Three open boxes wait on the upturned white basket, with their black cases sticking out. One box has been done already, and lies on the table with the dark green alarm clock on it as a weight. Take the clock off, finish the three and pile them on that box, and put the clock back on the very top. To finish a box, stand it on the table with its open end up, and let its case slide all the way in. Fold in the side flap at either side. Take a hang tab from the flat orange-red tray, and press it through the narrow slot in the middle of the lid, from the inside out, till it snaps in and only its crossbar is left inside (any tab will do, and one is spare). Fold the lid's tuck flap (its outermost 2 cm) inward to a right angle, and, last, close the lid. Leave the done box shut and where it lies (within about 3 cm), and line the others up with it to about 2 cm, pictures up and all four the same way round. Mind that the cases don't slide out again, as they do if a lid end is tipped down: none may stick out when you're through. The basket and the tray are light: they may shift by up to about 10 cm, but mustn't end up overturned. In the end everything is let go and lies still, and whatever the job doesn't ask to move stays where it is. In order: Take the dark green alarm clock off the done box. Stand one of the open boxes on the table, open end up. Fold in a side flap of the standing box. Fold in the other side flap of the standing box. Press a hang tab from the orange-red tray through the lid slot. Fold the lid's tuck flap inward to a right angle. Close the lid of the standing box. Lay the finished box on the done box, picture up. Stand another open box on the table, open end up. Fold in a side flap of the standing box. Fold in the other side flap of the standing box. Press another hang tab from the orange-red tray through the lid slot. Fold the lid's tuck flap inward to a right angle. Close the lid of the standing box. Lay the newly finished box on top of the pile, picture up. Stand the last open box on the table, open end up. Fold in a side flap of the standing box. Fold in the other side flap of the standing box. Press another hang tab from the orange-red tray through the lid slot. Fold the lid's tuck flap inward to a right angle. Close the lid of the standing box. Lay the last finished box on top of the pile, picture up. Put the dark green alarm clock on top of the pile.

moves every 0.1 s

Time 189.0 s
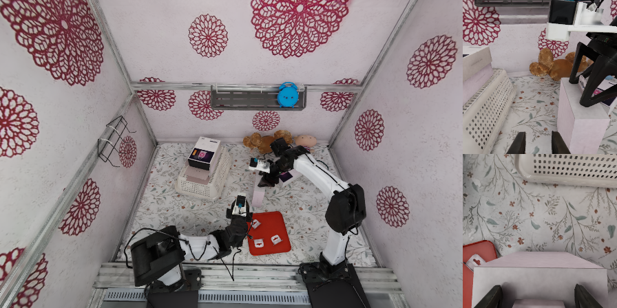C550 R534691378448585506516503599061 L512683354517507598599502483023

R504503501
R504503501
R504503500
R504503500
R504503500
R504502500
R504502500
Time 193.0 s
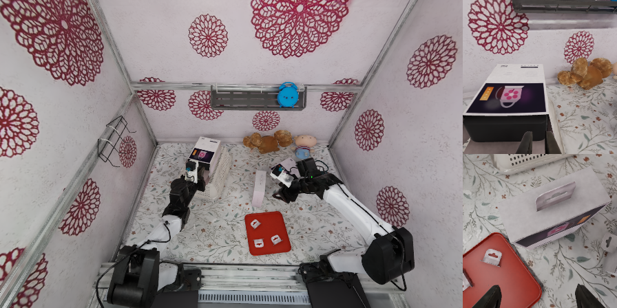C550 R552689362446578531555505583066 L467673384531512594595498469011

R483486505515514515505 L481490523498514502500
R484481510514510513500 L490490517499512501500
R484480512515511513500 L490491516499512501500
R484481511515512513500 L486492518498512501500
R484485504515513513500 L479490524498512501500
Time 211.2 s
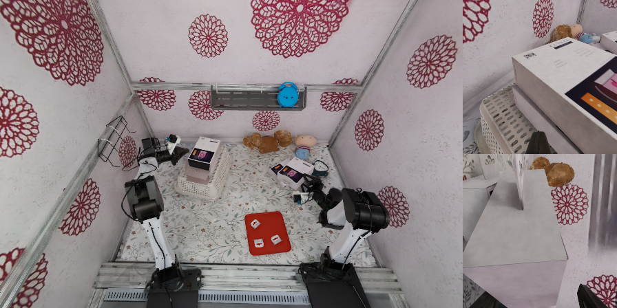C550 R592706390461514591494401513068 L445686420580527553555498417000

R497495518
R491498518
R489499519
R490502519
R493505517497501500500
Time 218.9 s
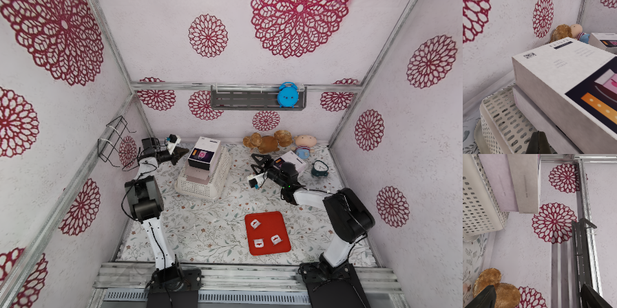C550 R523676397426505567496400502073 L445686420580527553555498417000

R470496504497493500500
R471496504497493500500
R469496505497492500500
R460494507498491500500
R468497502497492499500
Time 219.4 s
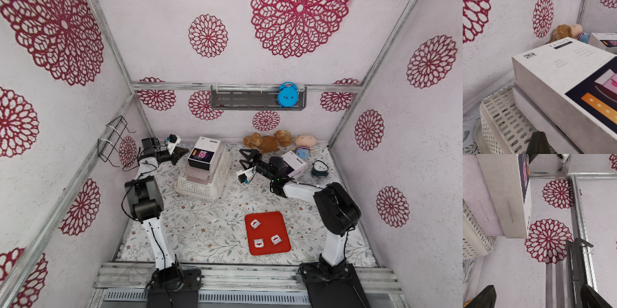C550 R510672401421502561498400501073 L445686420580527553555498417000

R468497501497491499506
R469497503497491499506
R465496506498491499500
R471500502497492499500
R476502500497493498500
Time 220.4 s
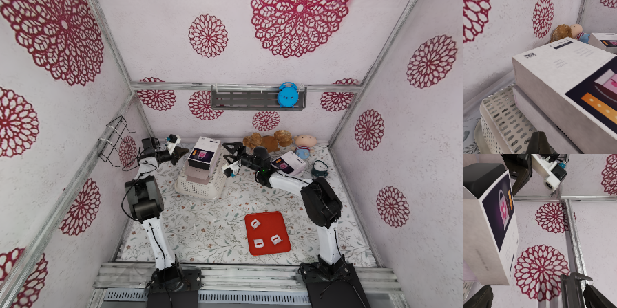C550 R491667404413500550500400500078 L445686420580527553555498417000

R489504499497496498500
R489504500497496498500
R489503500497496499500
R492503500497496499500
R494505499497497498500
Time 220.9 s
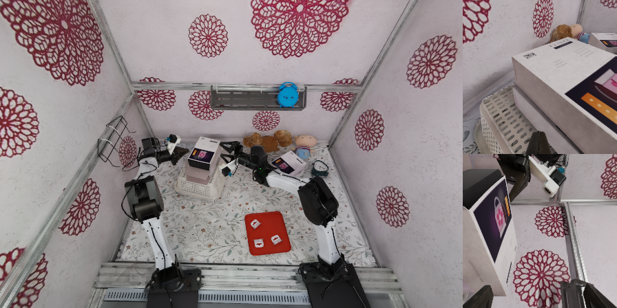C550 R488666405412500548500400500078 L445686420580527553555498417000

R496505498497497498500
R497505498498497498500
R497505498498497498500
R498504498498498498500
R498504499
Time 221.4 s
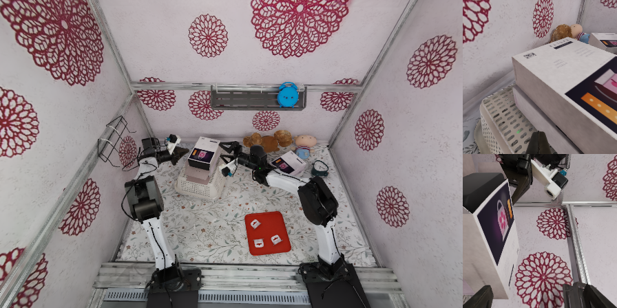C550 R488667404412502547499400502078 L445686420580527553555498417000

R499503499
hold
hold
hold
hold
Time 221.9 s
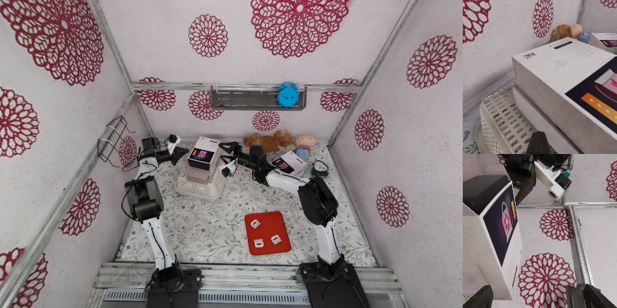C550 R487668404411503546498400503078 L445686420580527553555498417000

hold
R497514501 L504500499500501500500
R494528503 L508501498499502501500
R494530503 L508501498
R493537503 L511500497499503501500
R494535502 L513499497500504501500
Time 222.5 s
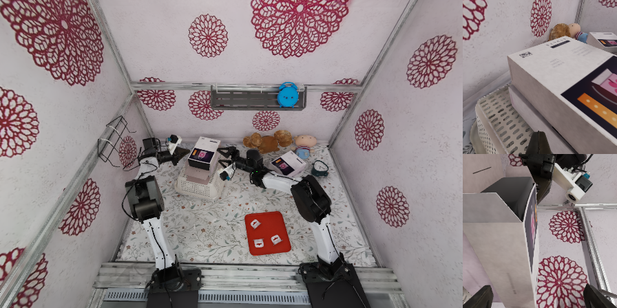C550 R484678405411505545497400505078 L446687420581528551554497416000

R496526501503501502500 L511499497500504501500
R491520503 L512498497501504501500
R486512506502502502500 L513498497501504501500
R488502507503502502500 L518499496500504501500
R493495506503502502500 L522498494500503501500
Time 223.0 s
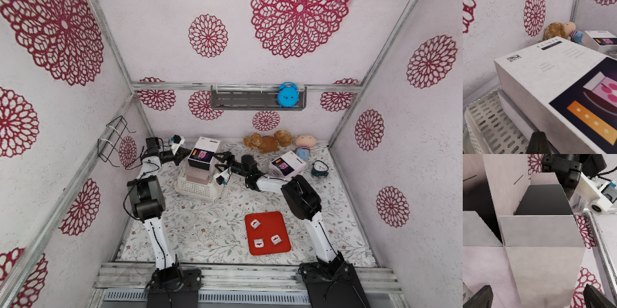C550 R479687405410505543497400505078 L450687419583528548551497414000

R501492505503503502500 L523498493
R504493505502503502500 L520498493
R504494505502503501500 L517491494
R504495505502503501500 L512485496504500501500
R504495504502503501500 L512485496503500501500
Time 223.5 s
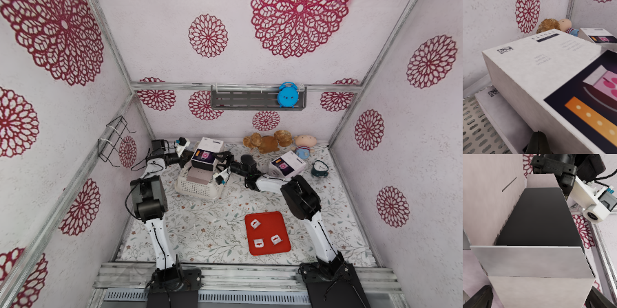C550 R479686406410504544497400504078 L456690417583530547550496414000

R503495503502502501500 L512486496503500501500
R502496502 L514487495
R501498501 L515487495
R501498500 L514487495
L511487496503501500500
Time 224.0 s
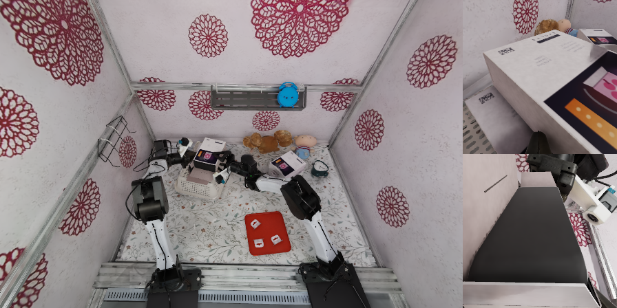C550 R479686406411503545498400503078 L459690417583530547550496414000

L507487497
R500499499500500500494 L506487497
R500499499500500500494 L505488497
R500499499500500500488 L505488496
R501499499500500500488 L505488497
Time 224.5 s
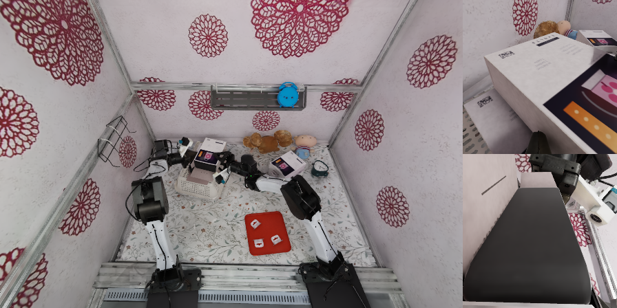C550 R479686406411503545498400503067 L459688416583529547550497414000

R501499500500500500488 L504491498
R501499500500500500488 L503496499
R500499499500500500488
R500500499500500500488 L500503499
R500499499500500500488 L500502499
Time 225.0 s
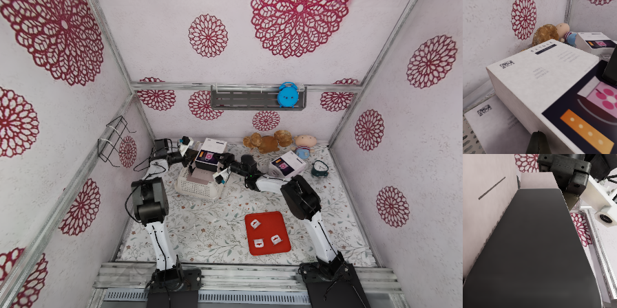C550 R479686406411503545498400503050 L460686416583529548550499413000

R501499500500500500488 L500502499
R500499500500500500494 L500502499
R500499500500500500494 L500502499
R500499499500500500494
R500499499500500500504
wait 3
R508486496498501501500 L483488502499494500500
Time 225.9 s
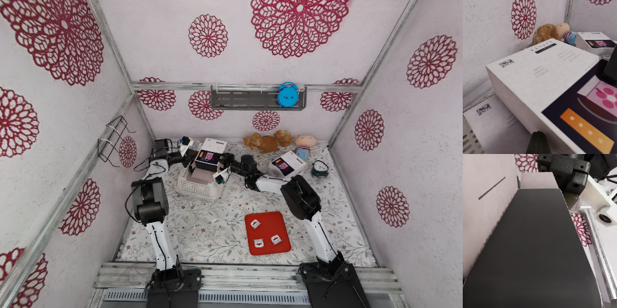C550 R479686406411503545498400503050 L460687416583529548550498414000

R516473492496503502500 L467476504499488500500
R523469487491508504500 L459469495500482500500
R526466485486512508500 L455465487501479501500
R527465486485516511500 L464471476502479502500
R527466488484518514500 L473476475503481503500
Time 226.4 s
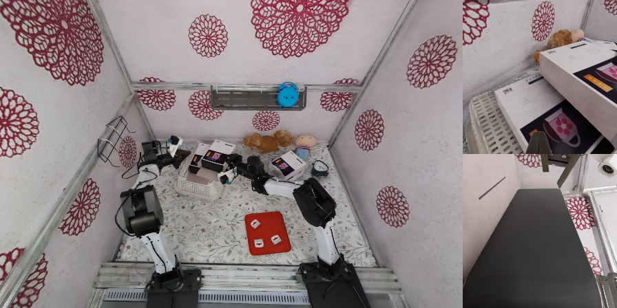C550 R489681401417510555500402518050 L449678408574529561565495424000

R524468487485517515500 L477483472503481503500
R523470487485517516500 L478484471503481503500
R517474493489514514500 L480487481504484503500
R518476494489515515500 L481488495504488503500
R520477492489516516500 L484492506504492503500
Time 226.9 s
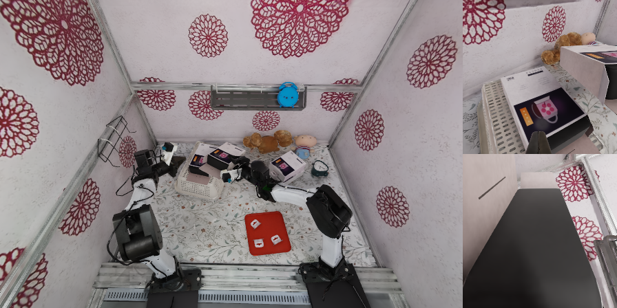C550 R497676395428512569516407533050 L446673397565529571575496434000

R522481489488516516500 L499499499502492503514
R520480490489516517500 L512501489502490502507
R516479494492514517500 L516500485502490502500
R515482495493514517500 L522492485505490503500
R515486495493514516500 L520489488506489503505
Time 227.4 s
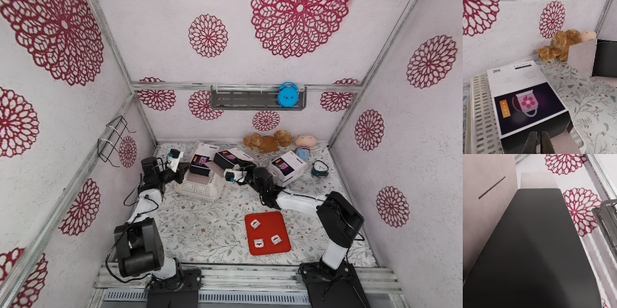C550 R505676391440515579533415542050 L455675388561531573578494438005

R515487494493514516500 L520494486505488503505
R515487493494514517500 L521494486505487502507
R515487494495514518500 L520494486505486502505
R515488494495514518500 L520494486505486502500
R515489494495515519500 L519493487505485502505
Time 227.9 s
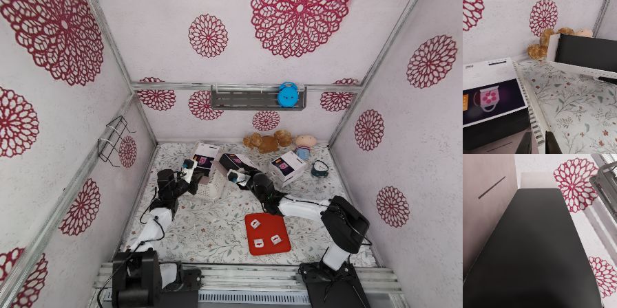C550 R511679387452518586549425543050 L469676377556531577582496442014

R515489494496515520500 L518493487504485501500
R514489495497515519500 L514494490504485501500
R515491495497516520500 L514495489504484500500
R516492494497517522500 L515496488504483500500
R513490495498515520500 L509496493503484500500
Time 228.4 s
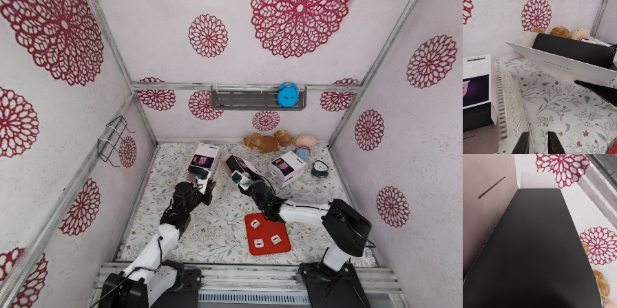C550 R516683383466521592566436539050 L483677366551531580585498447017

R514492495498516522500 L508493494504484500507
R516495495498518524500 L509495492503483500507
R513494496500514521500 L504498495502485500500
R514497495500516522500 L507498492502485500500
R514498495500518524500 L506498493502483500500
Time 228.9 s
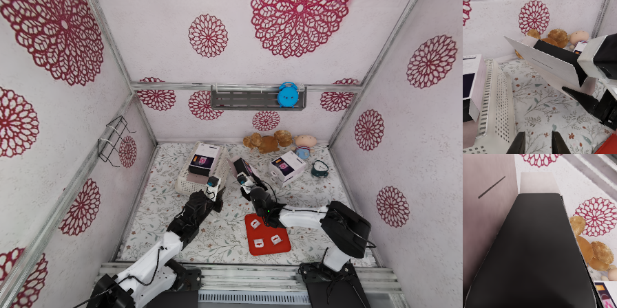C550 R522688380479521595581449530050 L492676359545530584588499453024

R516502493500520526500 L516500485502483500506
R517507492500521527500 L518500483502483500506
R514505496500517521500 L503499494502482500500
R514509497501518521500 L490499506502483500500
R515514496500519521500 L484495512503485499500
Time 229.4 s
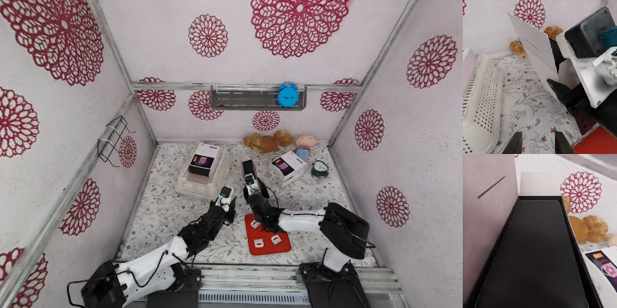C550 R527690377493519598595470512050 L501678350540530587591500458029

R517522492499521522500 L486493511503489499500
R519525491499521521500 L490494510503491499500
R516520494500517516500 L492494509502493500500
R515520495501515513500 L494494508502494499500
R512519496501513510500 L496493506502496499500
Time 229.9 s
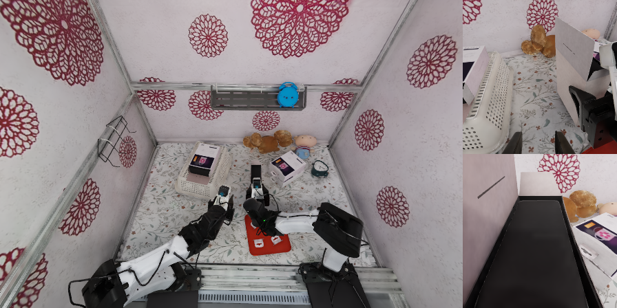C550 R532696374507521598599490495050 L498679352533530589594501465029

R510520496501512509500 L499491504502498498500
R509519496501511507500 L501492502
R508514497501509505500 L502493501
R506512498501507503500 L502496500
R504511499501505501500 L502498500
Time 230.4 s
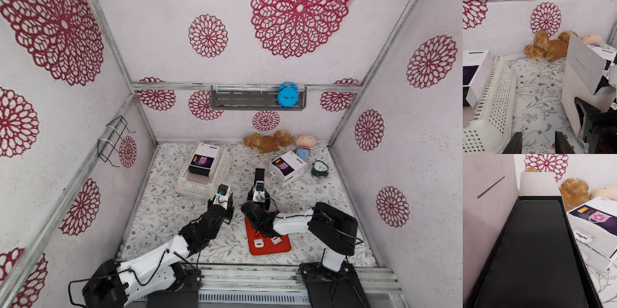C550 R534701373512522597599498488050 L498677353532528591594500467029

R503513500501504500500
R503514500501504499500
R502512500502504500500
R501508500502504501500
R501504500503504501500
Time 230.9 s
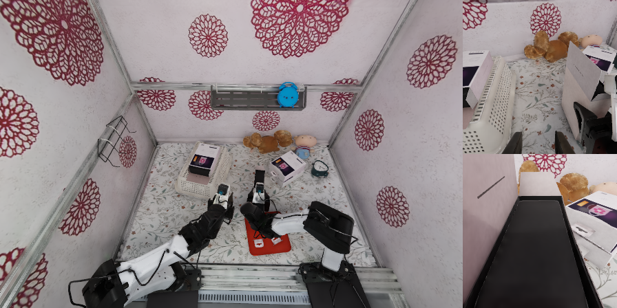C550 R534704372513523596599498487050 L498676353532528591594500467029

R501503500503503501500
R501503500502503500500
R502503500502503500500
R502503500502503499500
R501502500502503500500
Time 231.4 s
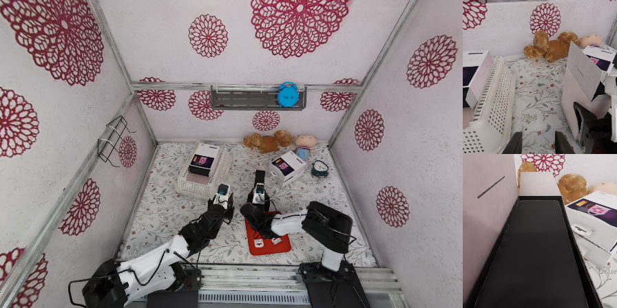C550 R535705372514521597599499486050 L498676353532528591594500466029

hold
hold
hold
hold
R499500501499500499514
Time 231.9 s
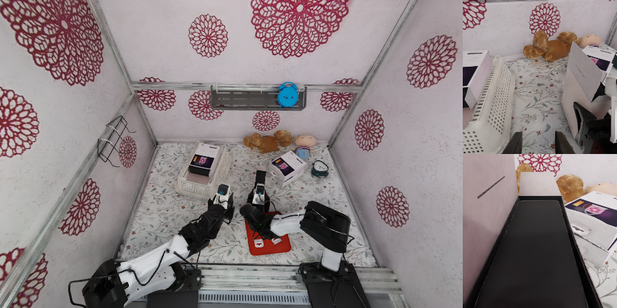C550 R535705372516520597599499484051 L498676353532528590594500466029

R499500501499500499507
hold
R500503500
R500504500
R500503500
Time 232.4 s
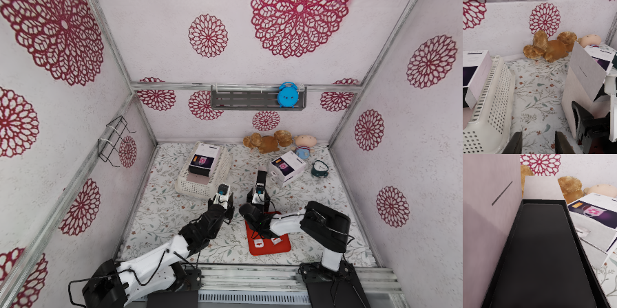C550 R535704372517520596598498483057 L498676353532528590594500466029

R499503500
R499502500499498500523
R499502500499498500523
R499502500499499500513
hold
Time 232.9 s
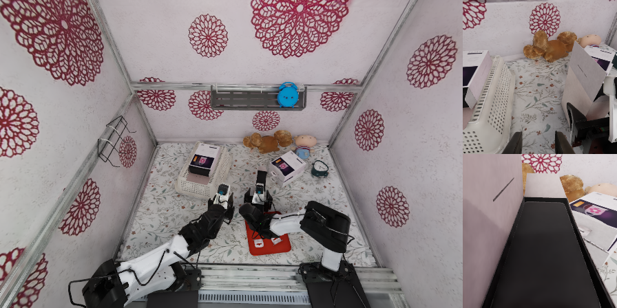C550 R535705372516521596599498484079 L498676353532528590594500466029

hold
hold
R498497485
R496493471
R498486461498495500500
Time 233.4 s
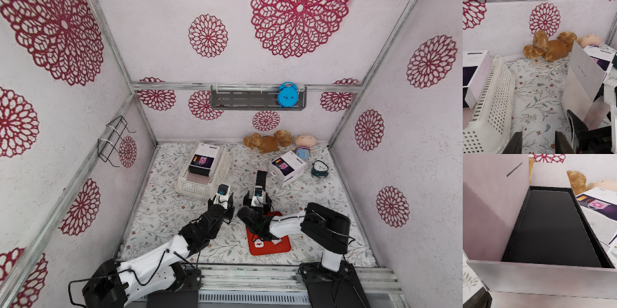C550 R532706368513523596599496487079 L498676353532528590594500466029

R504476458498491502500
R514473467496487502500
R517479474493482501500
R513485479490478498494
R509488481489475496494
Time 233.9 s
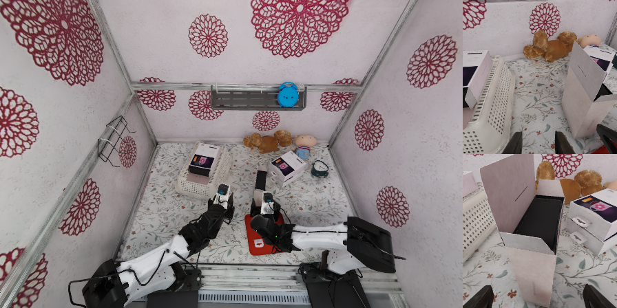C550 R536696355492529595600502507076 L498676353532528590594500466029

R506490485489473494489
R508493488489472493492
R508496491490471491488
R506498492490470490492
R504500494490469490488
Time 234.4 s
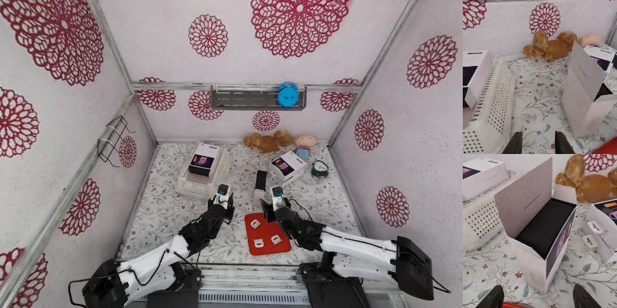C550 R542689354467540585594503535058 L498676353532528590594500466029

R503502495490468490491
R501500496491468491488
R497494496493467492490
R495487498494465494488
R496484500495464495488
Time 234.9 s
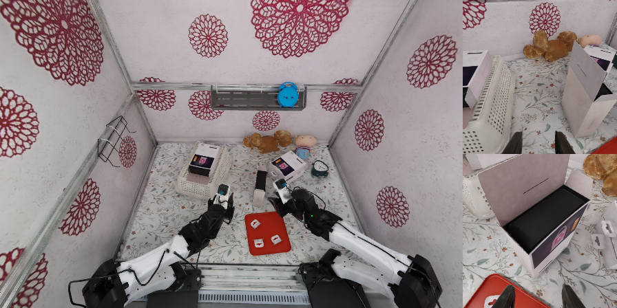C550 R547690358450555567580501560038 L498676353532528590594500466029

R497485501495464495488
R497488499496463494488
R497489496496464495488
R498489494497467496488
R498490493498471497489
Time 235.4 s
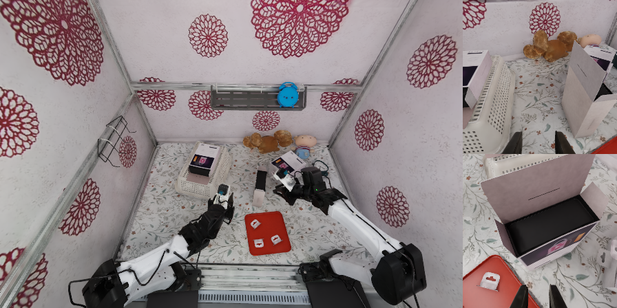C550 R550686363436564542556502582016 L498676353532528590594500466029

R497493490500478498493
R497493491500482499492
R499493493500483499493
R501491498500484499495
R502490500500484498500
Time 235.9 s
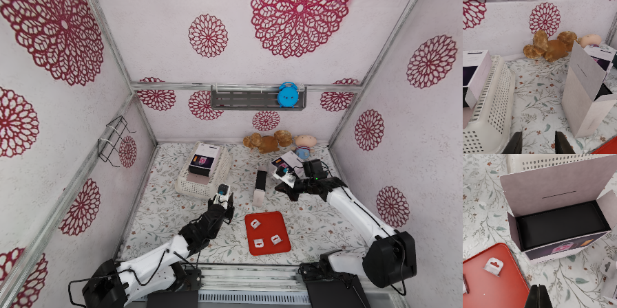C550 R551685364432567529540502591000 L498676353532528590594500466029

R501492497499485499500
R500493494499489500500
R499495492500492501500
R498495492500494502500
R498494495500496503500
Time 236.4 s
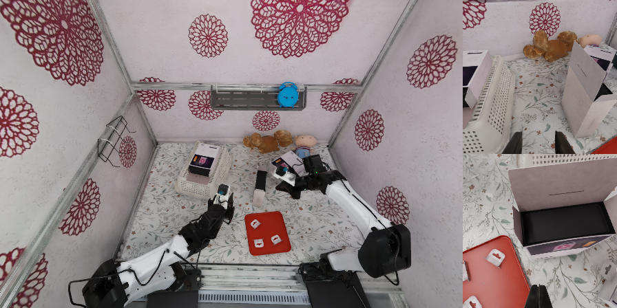C550 R551685363432570522532502595000 L498676353532528590594500466029

R497493496500497503500
R498493497500497503500
R498493498501498502500
R498495499
R499497499
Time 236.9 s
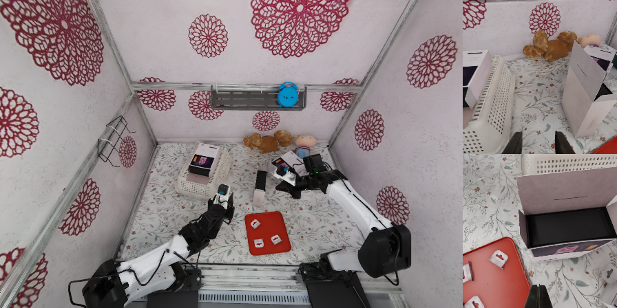C550 R551684363430568521530502595000 L498676353532528590594500466029

hold
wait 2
R488502491500496498500
R477504481499491496500
R471507476499489495500
R469509485499493495500
